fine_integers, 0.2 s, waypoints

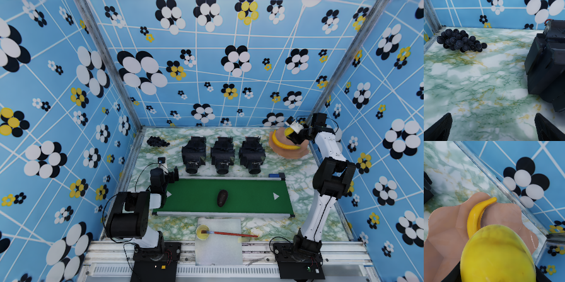R 567 -388 152, 64 24 -73, 63 -71 31, 54. L 380 313 74, 90 2 -44, 4 -100 2, 93. Camera -105 70 923, 62 0 -78, 1 -100 0
56709,-38841,15150,26321,11730,11391,5394,37963,31293,7389,-26612,-669,-16643,9280

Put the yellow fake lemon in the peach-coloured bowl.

61270,-41941,12489,26700,9842,11419,1350,37971,31297,7405,-26606,-670,-16651,9280
